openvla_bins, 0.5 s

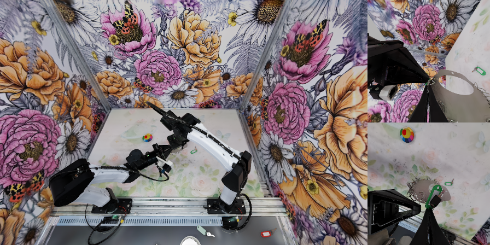R -32 109 738, -14 41 90, 87 -39 31, 2. L -61 127 744, 86 -44 24, 18 71 68, 2. Camera 875, 0 -65 -76

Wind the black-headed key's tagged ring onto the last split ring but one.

128 128 128 128 128 128 0 129 128 127 128 128 128 0
